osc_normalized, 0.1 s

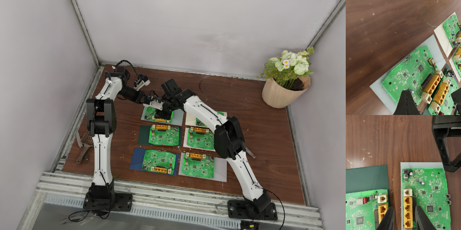R 410 132 80, 11 56 -82, 99 -12 6, 29. L 497 194 60, 8 -70 -71, -58 -61 54, 2. Camera -149 36 959, 54 2 -84, 5 -100 2

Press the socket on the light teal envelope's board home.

[0.004, 0.009, -0.014, 0.004, 0.004, -0.004, 0.35, 0.006, -0.006, -0.020, -0.001, 0.005, 0.005, 0.95]
